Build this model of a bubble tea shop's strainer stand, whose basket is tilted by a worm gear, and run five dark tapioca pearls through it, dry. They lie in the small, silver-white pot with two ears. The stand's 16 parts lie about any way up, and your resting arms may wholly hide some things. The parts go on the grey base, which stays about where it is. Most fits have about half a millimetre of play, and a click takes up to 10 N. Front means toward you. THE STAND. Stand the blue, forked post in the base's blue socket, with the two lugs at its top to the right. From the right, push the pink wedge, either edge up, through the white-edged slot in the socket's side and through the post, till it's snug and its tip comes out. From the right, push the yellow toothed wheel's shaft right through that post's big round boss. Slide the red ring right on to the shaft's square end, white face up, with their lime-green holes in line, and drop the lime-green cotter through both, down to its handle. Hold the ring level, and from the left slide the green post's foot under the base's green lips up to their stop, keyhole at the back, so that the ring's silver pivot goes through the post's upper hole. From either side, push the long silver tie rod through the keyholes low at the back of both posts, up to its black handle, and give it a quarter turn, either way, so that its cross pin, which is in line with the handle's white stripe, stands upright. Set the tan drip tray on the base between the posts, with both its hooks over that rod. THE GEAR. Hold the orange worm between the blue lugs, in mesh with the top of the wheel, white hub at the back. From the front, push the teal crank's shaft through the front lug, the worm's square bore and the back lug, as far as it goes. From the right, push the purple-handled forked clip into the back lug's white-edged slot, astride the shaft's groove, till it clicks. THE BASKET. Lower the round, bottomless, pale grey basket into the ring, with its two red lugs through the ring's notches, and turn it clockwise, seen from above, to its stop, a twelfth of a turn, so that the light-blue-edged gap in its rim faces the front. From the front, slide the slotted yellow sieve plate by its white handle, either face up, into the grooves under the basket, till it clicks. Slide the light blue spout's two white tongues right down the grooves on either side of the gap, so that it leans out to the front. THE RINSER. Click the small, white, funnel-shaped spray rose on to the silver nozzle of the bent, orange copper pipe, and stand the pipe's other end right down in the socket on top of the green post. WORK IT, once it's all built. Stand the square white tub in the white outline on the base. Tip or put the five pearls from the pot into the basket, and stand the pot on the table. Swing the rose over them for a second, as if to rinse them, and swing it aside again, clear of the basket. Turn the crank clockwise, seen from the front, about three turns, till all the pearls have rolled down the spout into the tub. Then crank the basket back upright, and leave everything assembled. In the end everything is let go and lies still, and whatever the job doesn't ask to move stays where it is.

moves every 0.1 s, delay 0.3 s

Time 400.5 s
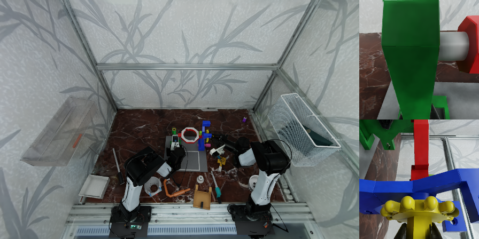C550 R549686374416497555502400499024 L495705375494526596600504505015

L531475506509507490490
L531475506509507490490
L531475506509507490490
L531475506509507490490
L531475506509507490490
L531475506509507490490
L531475506509507489490
L531475506509507489490
L518483504507509491535
L505490502504510493535
L492497500502511496527
L482504498500505500500
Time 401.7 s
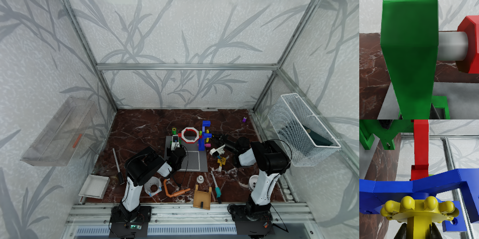C550 R549686374416497555502400499024 L495705375494526596600504505019

L481501500500501501500
L493493502
L497491501503500500500
L498491497
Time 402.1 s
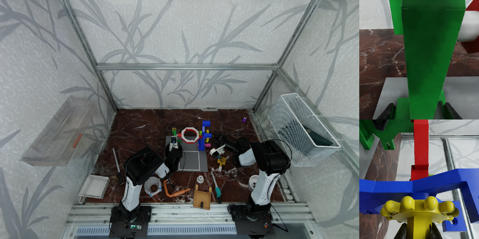C550 R549686374416497555502400499024 L494707374502528596600500498049

L499490493
L498489486503498500500
L496488481502498501500
L494490484502497501500
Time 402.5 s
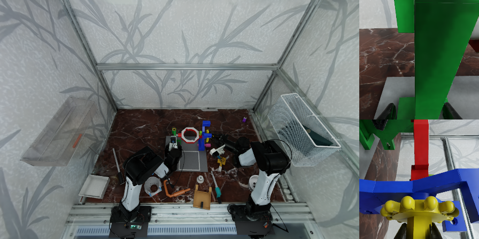C550 R549686374416497555502400499024 L494707374503528596600500497049

L492491487502497501500
L491494489501497501500
L492496488
L493494489
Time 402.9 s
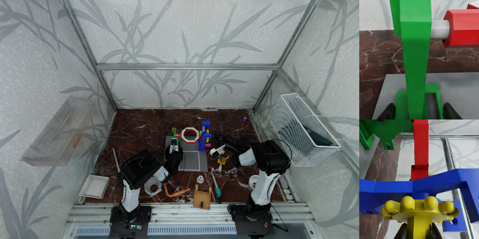C550 R549686374416497555502400499024 L496704369504526596600500496049

L493494490
L492495490501498501500
L492496491
L492497493
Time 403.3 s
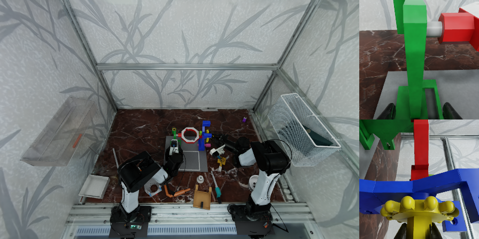C550 R549686374416497555502400499024 L496703366504527596600500496049

L493497496
L492497498
L492497499
L493497499
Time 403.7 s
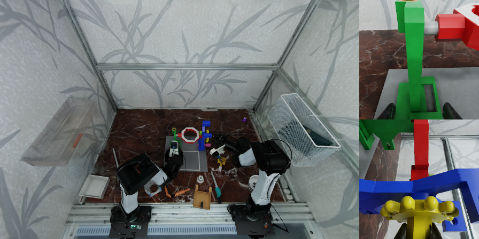C550 R549686374416497555502400499024 L496702363504527596600500495049

L493498499
L494498499
L496498500
L498497500
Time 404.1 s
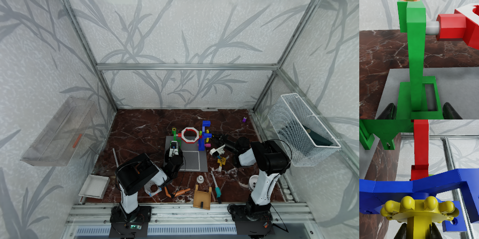C550 R549686374416497555502400499024 L495702363504527596600500496049

L499497501
L500498501
hold
hold
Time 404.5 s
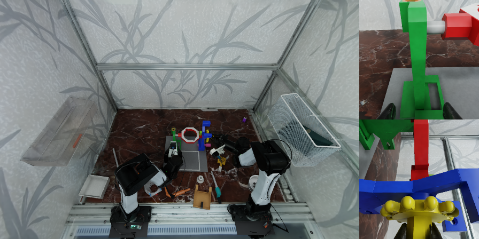C550 R549686374416497555502400499024 L494702363502526596600501498049

hold
hold
hold
hold
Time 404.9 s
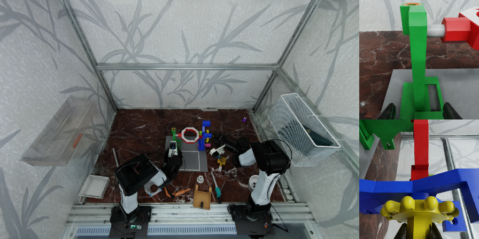C550 R549686374416497555502400499024 L494701363502526597600500497049

L495501493499502500500
L489501486498503501500
L492499487497507501500
L501495492497510500500
L511488503495516498500
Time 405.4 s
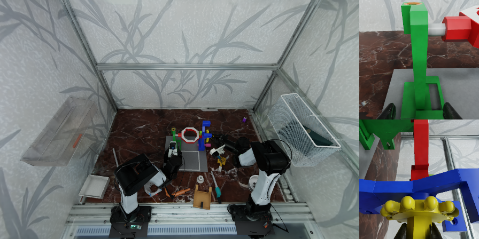C550 R549686374416497555502400499024 L493702362502526597600501497049

L515485508493521498500
L515472511494526496500
L518461511496529495500
L518450508499531495500
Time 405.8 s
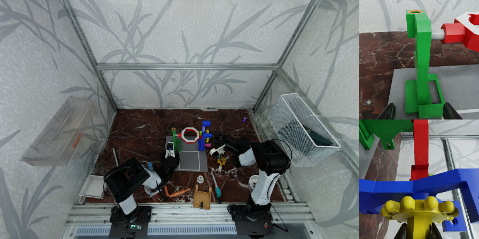C550 R549686374416497555502400499024 L492699359509526596600499490049

L516445503502533495500
L512449496504533498500
L509454493505532499500
L509464492507531502500
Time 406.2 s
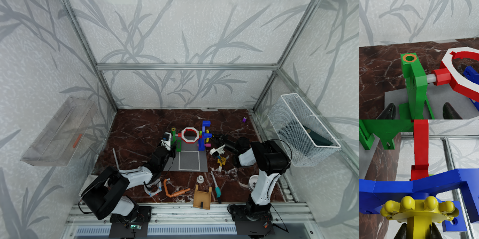C550 R549686374416497555502400499024 L492682365533523592595491469049

L508469494509529503500
L508479495510528504500
L507484496511527505500
L505500500511527507500
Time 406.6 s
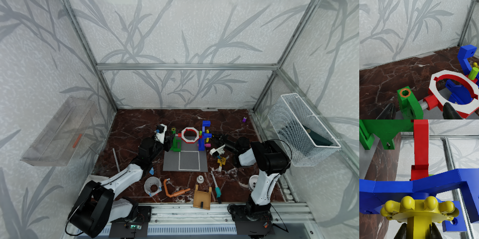C550 R549686374416497555502400499024 L490667366554515583584493446049

L503512504512528509500
L501525504508527509500
L500528502505525508500
L501524500504523507500
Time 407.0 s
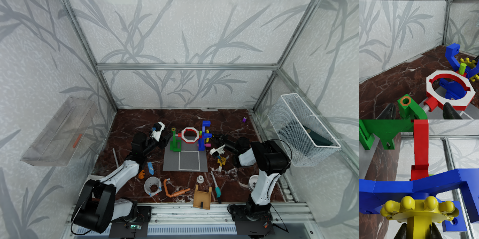C550 R549686374416497555502400499024 L488664367568512573573501432049

L501526501502521506500
L500533502500521506500
L498539501497519506500
L499543499494519506500
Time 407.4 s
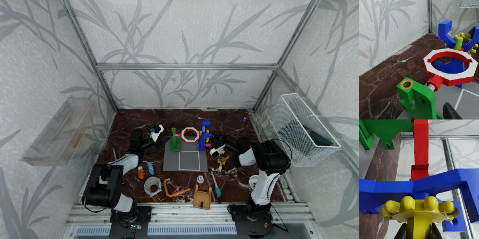C550 R549686374416497555502400499024 L486677370580518557556509418049

L501544497493520505500
L503540496493519504500
L503542495491518501500
L503539494491516499500
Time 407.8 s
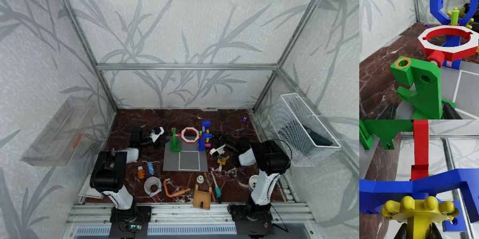C550 R549686374416497555502400499024 L484687372585525546545511411049

L502535495491515497500
L502526494492512497500
L504519496494510496500
L505514497495508495500
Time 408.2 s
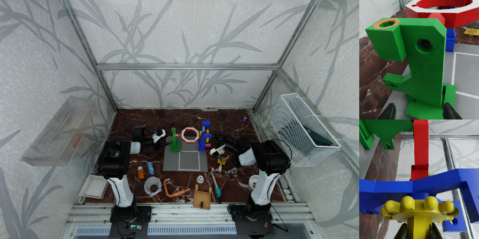C550 R549686374416497555502400499024 L485701374590532530529508405049

L506512499495507495500
L507511498495506495500
L506506497495505495500
L507504495495504496500
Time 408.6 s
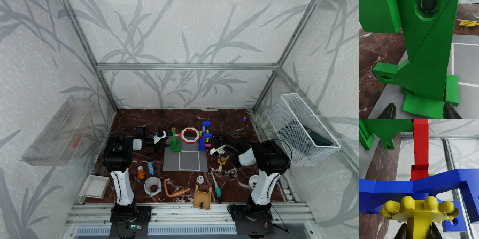C550 R549686374416497555502400499024 L485707375591533523523506403049

L509503494495504496500
L512503494494503496500
L513504494494503496500
L509504495494502497500
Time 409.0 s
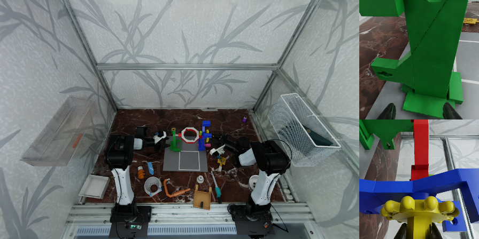C550 R549686374416497555502400499024 L486709376592533522522505403049

L505506495493502497500
L503507495493501497500
L502507495493501497500
L502507494493501497500
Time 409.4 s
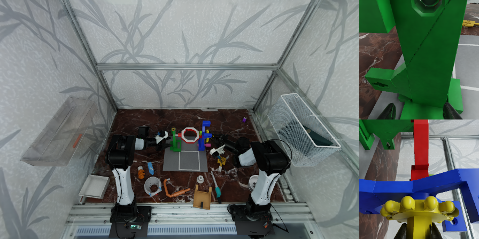C550 R549686374416497555502400499024 L489709376592532521520507402049

L502508493492501498500
L502507494493502498500
L502504494495502498500
L502501496497502498500
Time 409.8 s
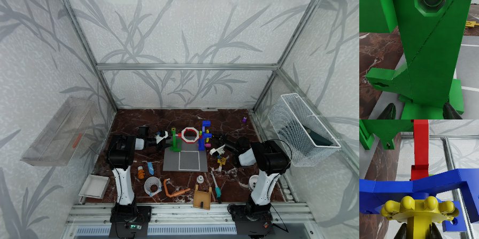C550 R549686374416497555502400499024 L489709376592532521520505402049

L502498498
L501497499
L501498500
L501498501
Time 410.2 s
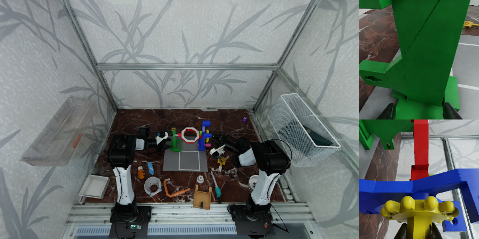C550 R549686374416497555502400499024 L489711375593532519520500402049

L500498502
L500498502
L500499502
hold
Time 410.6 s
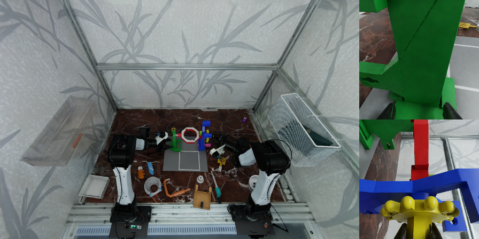C550 R549686374416497555502400499024 L489711374593531518519499402049

hold
L499500501500499500467
L500500501500499500467
L500500501500500500482
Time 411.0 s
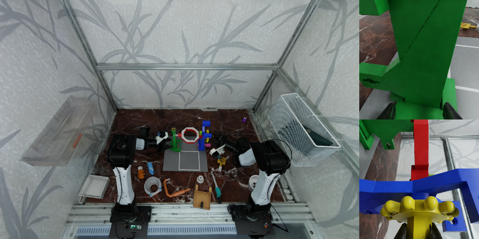C550 R549686374416497555502400499024 L489710374593531518519499402049

hold
hold
hold
hold
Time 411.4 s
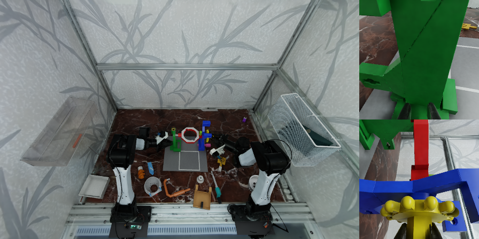C550 R549686374416497555502400499024 L489710375593531518519499402017

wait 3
L502500501501499500500
L505500502
L506500503501498501500
L507501502
L507503502500497501500
L504504502500497501500
L506504500500497502500
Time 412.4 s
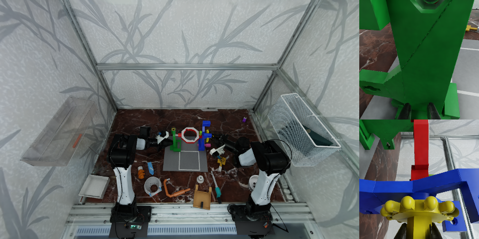C550 R549686374416497555502400499024 L491709375594530518518501402017

L509504500
L508504499
L511503499
L500500500500500500500
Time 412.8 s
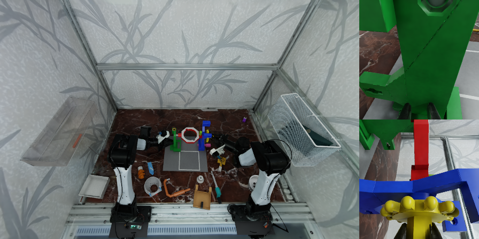C550 R549686374416497555502400499024 L492709376594530519520501402017

hold
hold
hold
L495503495499503500540
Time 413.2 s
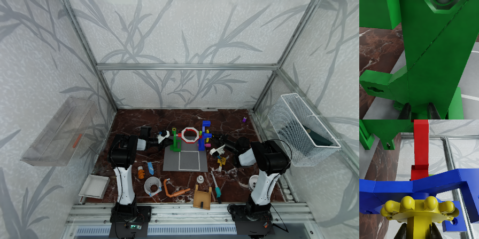C550 R549686374416497555502400499024 L492709376593530520521500402017

L489505490497505500540
L491508490496509500537
L495510490495511500516
L496507495496511500509
L496505495496511499500
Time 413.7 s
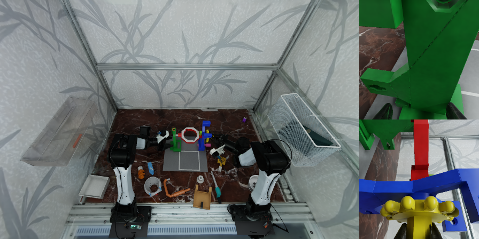C550 R549686374416497555502400499024 L491710376594531517518500402059

L496500497497511498500
L496497498497510497500
L496497495496507497500
L496495494496506496500
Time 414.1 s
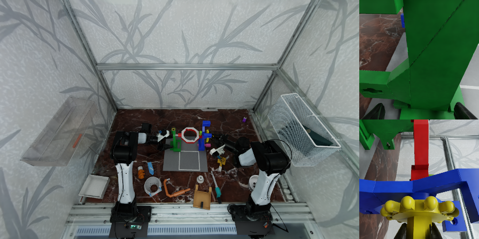C550 R549686374416497555502400499024 L491711377595531506506500400072

L496493496496506495500
L498494500497504496500
L499495500498502497500
L500497497497501499500
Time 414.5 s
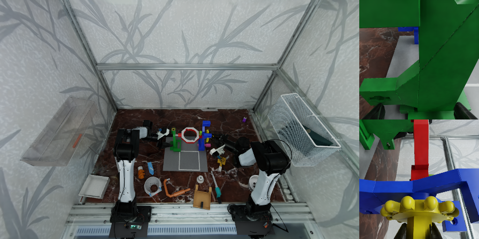C550 R549686374416497555502400499024 L491710379596529498497501400072

L500498498
L499499498
L499501497497500499500
L499501496497500499500
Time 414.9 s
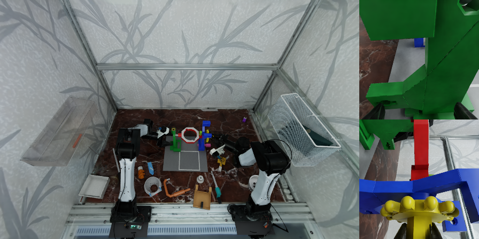C550 R549686374416497555502400499024 L492709381596528495494502400072

L499501497497500499500
L498501497497499499500
L499501497497500499500
L499500498
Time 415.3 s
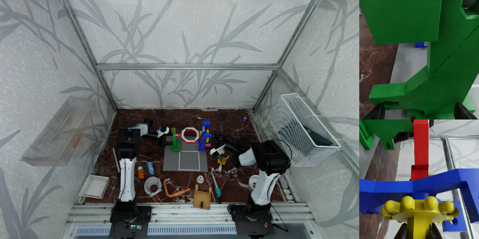C550 R549686374416497555502400499024 L492709381596528495494503400072

L499501498
L499500499
hold
L500498501
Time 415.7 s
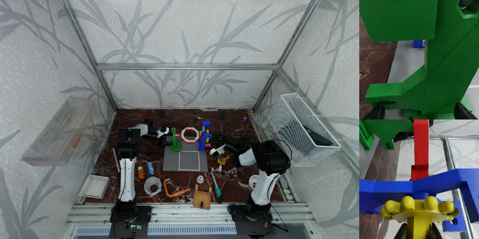C550 R549686374416497555502400499024 L492709380596527494494500400072

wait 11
L501499503501499500500
L502498505502498500500
L503498503
L505498500
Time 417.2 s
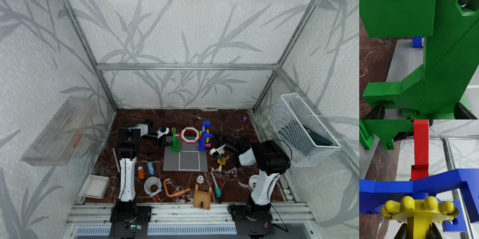C550 R549686374416497555502400499024 L492709380596527494494499400072

L506496499
L508494499
L508492499
L509492498
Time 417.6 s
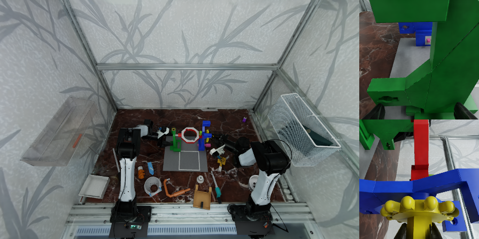C550 R549686374416497555502400499024 L492711381596527496496500400072

L511492498
L512492497
L513492497
L514492497
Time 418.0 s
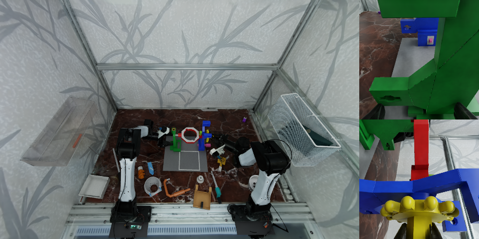C550 R549686374416497555502400499024 L492711382596527497497500400072

L513493496
L512493495501501501500
L510493496
L508494496
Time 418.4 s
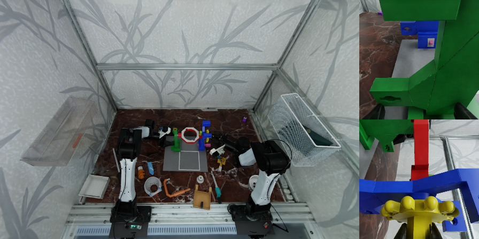C550 R549686374416497555502400499024 L495711382596526497497500400072

L506494496
L505494496
L505494496
L505494496
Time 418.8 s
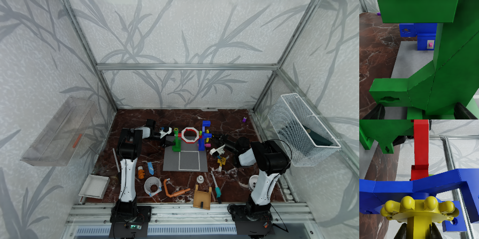C550 R549686374416497555502400499024 L496710382597526497497499400072

L505495497
L504497498
L504498499
L504499499
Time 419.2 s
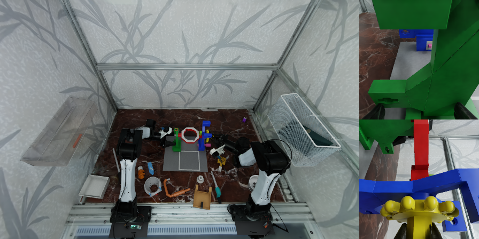C550 R549686374416497555502400499024 L496710381596527497497499400072

L504499499
L504499499
R500500500500500500535 L503499499
R500500500500500500535 L503499499
R500499500500500500528 L503499499
R500490502505500501500 L503499499
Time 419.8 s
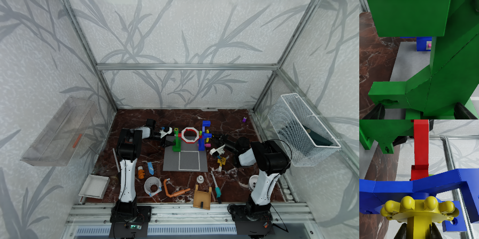C550 R549686374416498555502400499027 L496709381596527497497500400072

R500486503506500501500 L503499499
R500486503506500501500 L503499499
R500487503506500501500 L503499499
R500488503505500501500 L503499499
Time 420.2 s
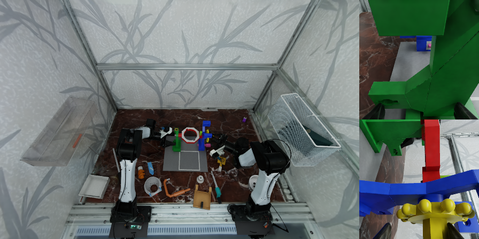C550 R549690373416501555501400505057 L496709381596528497497500400072

R500491502504500501500 L503499499
R500495501 L503499499
R500497500 L503499499
R510498490500498500500 L490500496498501502500
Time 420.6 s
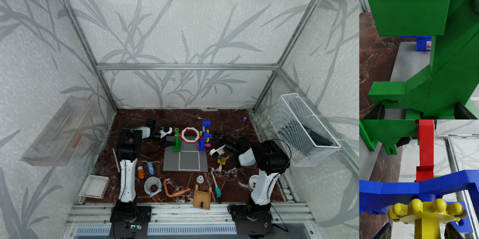C550 R549687374416499555502400501057 L496709381596528497497500400072

R521498479500495500500 L477501492496501504500
R530503477494497501500 L465497493492498507500
R534507480489500502500 L454496496489494510500
R527506492483503504500 L448497497484489514500
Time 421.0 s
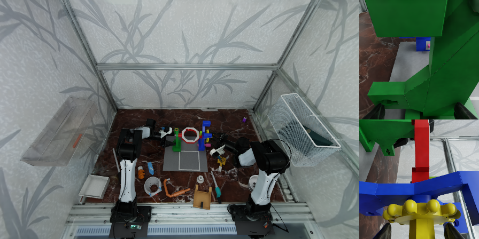C550 R549687373415498553503400500057 L496709380596528496496500400072

R521506503478506506500 L447494496482486516500
R517504509473508507500 L450491493481485518500
R515503513470509508500 L452492489479484519500
R516499515469510509500 L452497484476482519500
